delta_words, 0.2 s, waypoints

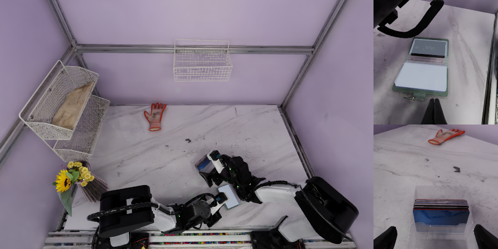R 111 808 405, -63 49 60, 70 1 72, 95. L 151 839 242, 77 48 42, 48 0 -88, 0. Camera 889, 1 78 63, 100 -1 0

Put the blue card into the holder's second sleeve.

R right 2 up 3 away 6 tipaway 1 cw 2 open 1 L up 2 near 1 tipaway 0
